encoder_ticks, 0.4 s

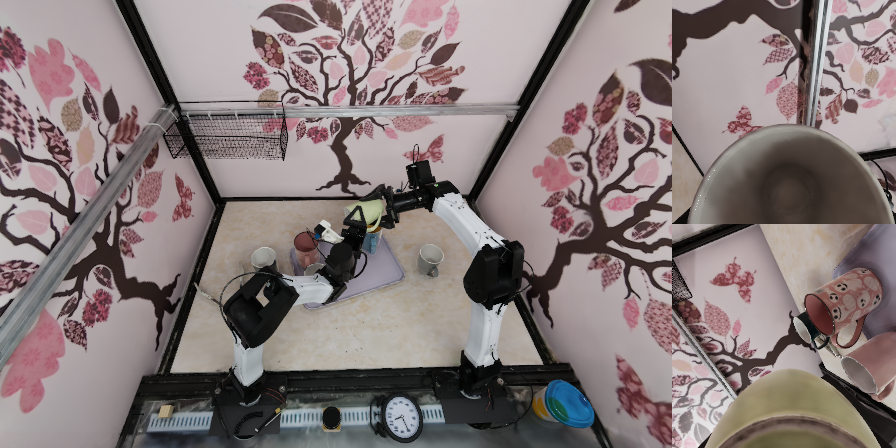R joints 15 115 111 -47 -59 64, 430 -42 261, 9 91 -41, -42 -34 -84, 78. L joints -47 107 56 63 -31 -81, 413 -8 254, 95 -26 18, -19 -1 98, 80. Camera -138 75 877, 64 -2 -76, -3 -100 0
2214,3361,3307,1510,1376,2781,78,1517,3268,2684,2762,1693,1121,80

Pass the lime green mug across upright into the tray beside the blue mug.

2214,3361,3307,1510,1376,2781,93,1515,3269,2682,2776,1691,1124,62
